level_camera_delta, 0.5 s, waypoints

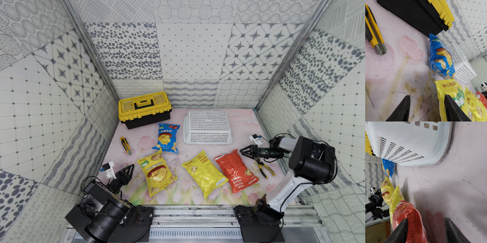R 374 746 357, -81 51 27, 55 84 5, 48. L -291 725 256, 37 21 90, 68 -73 -11, 48. Camera 799, 0 78 63, 100 0 0

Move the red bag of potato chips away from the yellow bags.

R460506509481500519490 L500500500500500500501
